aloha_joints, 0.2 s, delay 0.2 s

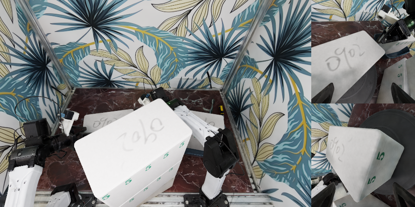R joints 33 101 86 -38 -37 24, 321 26 207, 5 76 -64, 39 -61 -69, 94. L joints 13 44 51 -50 50 12, 225 221 268, 61 -64 -46, -53 -76 37, 86. Camera -109 -55 877, 63 -1 -78, 0 -100 2
[0.225, 0.767, 0.886, -0.875, 0.867, 0.206, 0.92, 0.575, 1.770, 1.503, -0.670, -0.648, 0.413, 1.00]

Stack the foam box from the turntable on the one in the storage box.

[0.494, 0.804, 0.783, -0.578, 1.068, 0.086, 1.00, 0.592, 1.790, 1.495, -0.633, -0.651, 0.469, 1.00]
